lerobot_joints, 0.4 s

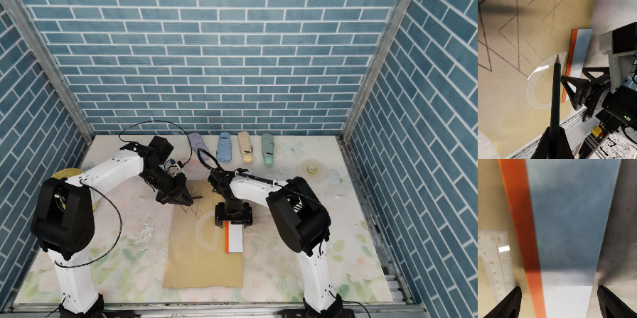R joints 38 117 82 -53 -2 37, 296 -69 20, -2 3 -100, 1 -100 -3, 75. L joints -21 111 88 -60 39 -25, 324 71 123, -14 -61 -78, 8 -79 60, 6. Camera -140 -72 862, 66 -2 -75, -2 -100 1
{"right_j1.pos": 38.0, "right_j2.pos": 117.4, "right_j3.pos": 82.0, "right_j4.pos": -53.2, "right_j5.pos": -1.7, "right_j6.pos": 37.2, "right_grip.pos": 80, "left_j1.pos": -21.0, "left_j2.pos": 110.7, "left_j3.pos": 88.0, "left_j4.pos": -60.1, "left_j5.pos": 38.6, "left_j6.pos": -24.9, "left_grip.pos": 7}

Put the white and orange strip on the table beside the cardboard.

{"right_j1.pos": 38.1, "right_j2.pos": 117.7, "right_j3.pos": 82.0, "right_j4.pos": -53.1, "right_j5.pos": -1.4, "right_j6.pos": 37.5, "right_grip.pos": 57, "left_j1.pos": -21.0, "left_j2.pos": 110.7, "left_j3.pos": 88.0, "left_j4.pos": -60.1, "left_j5.pos": 38.6, "left_j6.pos": -24.9, "left_grip.pos": 0}
